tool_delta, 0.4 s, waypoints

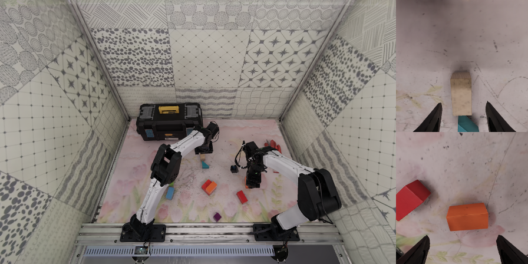R 287 834 353, 3 100 -4, 24 3 97, 82. L 36 841 531, 0 97 23, 100 -2 7, 53. Camera 903, 0 78 63, 100 -1 0

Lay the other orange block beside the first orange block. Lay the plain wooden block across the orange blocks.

R501507512496504484501 L500496506502501497499
